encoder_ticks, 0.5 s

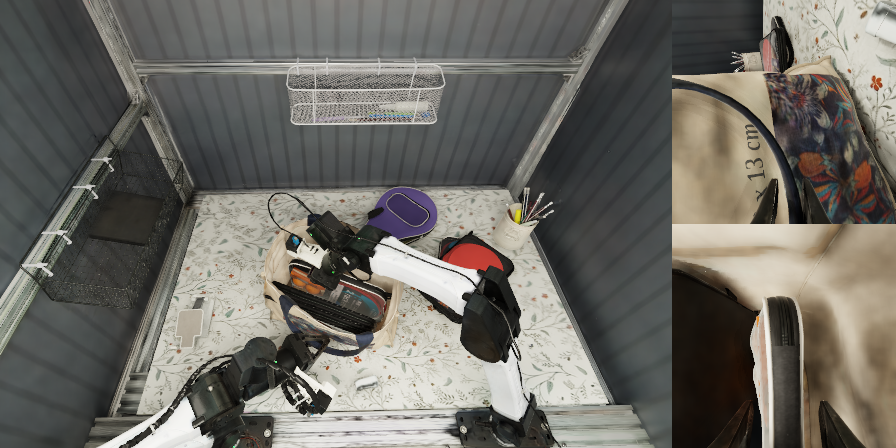R joints 51 120 107 -47 -1 -17, 329 103 149, 30 41 -87, 90 -41 12, 47. L joints -55 26 13 -8 0 95, 149 91 151, 53 -77 -36, -14 34 -93, 15. Camera -118 63 893, 63 -1 -78, -2 -100 -1
2629,3410,3265,1515,2034,1858,47,1426,2346,2191,1960,2052,3133,15

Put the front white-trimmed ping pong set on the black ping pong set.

2625,3418,3243,1532,2012,1850,46,1426,2346,2191,1960,2052,3133,0
